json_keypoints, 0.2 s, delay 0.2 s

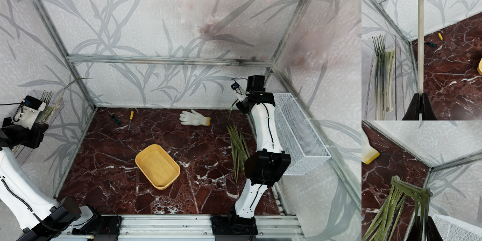R 495 -391 306, 63 -24 -74, 34 -77 54, 6. L 240 425 429, 78 2 -62, -22 -93 -31, 6. Camera -109 -39 895, 64 -2 -77, 0 -100 3
{"right": {"points": [419.1, -362.8, 394.8, 490.4, -381.1, 299.2, 499.2, -401.3, 313.1]}, "left": {"points": [145.8, 422.3, 503.9, 236.8, 413.1, 425.2, 242.4, 437.0, 433.1]}}

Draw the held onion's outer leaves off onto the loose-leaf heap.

{"right": {"points": [345.1, -389.3, 316.1, 382.7, -438.8, 212.7, 389.7, -457.4, 227.0]}, "left": {"points": [147.2, 480.5, 520.2, 220.1, 512.1, 429.5, 219.6, 532.9, 439.4]}}
